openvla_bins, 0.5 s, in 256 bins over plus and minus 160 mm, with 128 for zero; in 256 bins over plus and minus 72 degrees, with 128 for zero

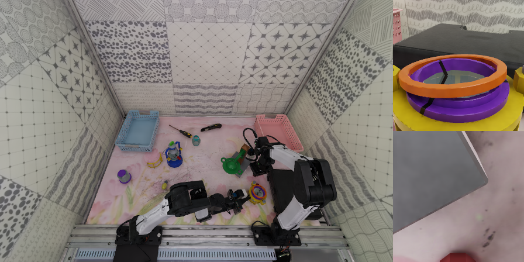R 331 236 919, -1 65 76, 95 -23 20, 21. L 252 320 806, 96 -20 18, 27 74 -61, 4. Camera 886, 1 -63 -77

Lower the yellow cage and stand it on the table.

128 128 128 128 128 128 0 128 128 128 128 128 128 0
